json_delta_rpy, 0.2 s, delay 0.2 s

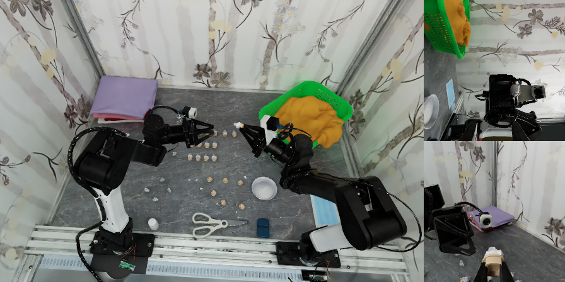R 331 -76 241, 53 84 9, 84 -54 1, 13. L 346 38 202, 17 -98 5, 1 5 100, 28. Camera -155 18 877, 56 1 -83, 5 -100 2

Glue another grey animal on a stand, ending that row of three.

{"right": {"position": {"x": 12.9, "y": -3.0, "z": -18.5}, "rotation": {"roll": -1.5, "pitch": 2.2, "yaw": -4.5}, "grip": 0.07}, "left": {"position": {"x": 1.9, "y": 14.0, "z": -8.4}, "rotation": {"roll": 2.9, "pitch": -4.1, "yaw": -0.3}, "grip": 0.36}}
